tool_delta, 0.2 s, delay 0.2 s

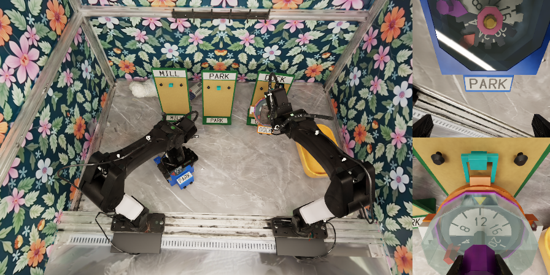R 252 774 571, 9 72 68, 99 1 -14, 30. L -101 873 367, 8 99 -14, 82 2 57, 91. Camera 990, 0 86 51, 100 0 0

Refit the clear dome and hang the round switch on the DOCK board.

R488498528497539500470 L500500500500500500501
